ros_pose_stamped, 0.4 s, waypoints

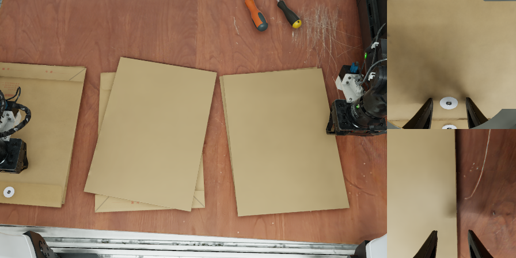R 302 -297 42, -2 16 -99, 6 -98 -17, 40. L 217 417 21, 0 0 -100, -5 -100 0, 45. Camera -1 -1 878, 34 3 -94, 2 -100 -2
right_pose: {position: {x: 0.3017, y: -0.2968, z: 0.0424}, orientation: {x: -0.996, y: -0.029, z: 0.007, w: 0.083}}
right_gripper: {position: 0.0398}
left_pose: {position: {x: 0.2174, y: 0.4166, z: 0.0214}, orientation: {x: -1.000, y: 0.023, z: 0.000, w: 0.000}}
left_gripper: {position: 0.0450}

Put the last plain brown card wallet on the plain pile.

right_pose: {position: {x: 0.3012, y: -0.2773, z: 0.0678}, orientation: {x: -0.996, y: -0.023, z: 0.007, w: 0.083}}
right_gripper: {position: 0.0404}
left_pose: {position: {x: 0.2212, y: 0.4075, z: 0.0559}, orientation: {x: -1.000, y: 0.026, z: 0.007, w: -0.003}}
left_gripper: {position: 0.0400}
